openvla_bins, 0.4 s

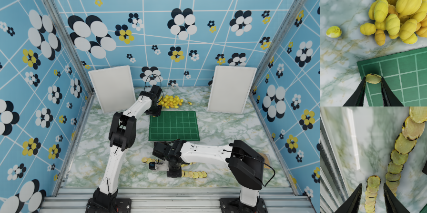R 63 325 832, -2 62 78, 0 -78 62, 45. L -37 47 1059, 8 37 93, 97 17 -15, 31. Camera 882, -1 -62 -78

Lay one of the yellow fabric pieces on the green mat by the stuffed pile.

127 127 128 129 127 128 123 128 128 128 128 127 128 56
